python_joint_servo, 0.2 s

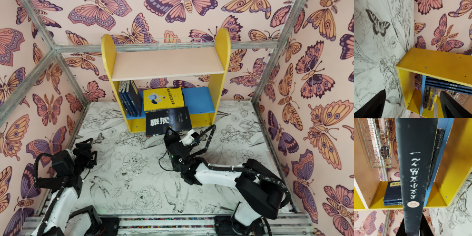R joints 55 89 44 39 40 89, 339 -15 227, 97 24 -9, -7 -10 -99, 13. L joints 21 51 18 11 24 -81, 305 346 155, 94 -9 -34, 34 -1 94, 76. Camera -130 -55 882, 64 0 -77, -1 -100 -1
right.servo_j([0.952, 1.562, 0.771, 0.680, 0.705, 1.548])
right.gripper.move(0.013)
left.servo_j([0.363, 0.886, 0.309, 0.185, 0.419, -1.412])
left.gripper.move(0.076)

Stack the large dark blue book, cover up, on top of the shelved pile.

right.servo_j([0.959, 1.602, 0.808, 0.782, 0.712, 1.563])
right.gripper.move(0.000)
left.servo_j([0.406, 0.894, 0.280, 0.243, 0.460, -1.386])
left.gripper.move(0.075)
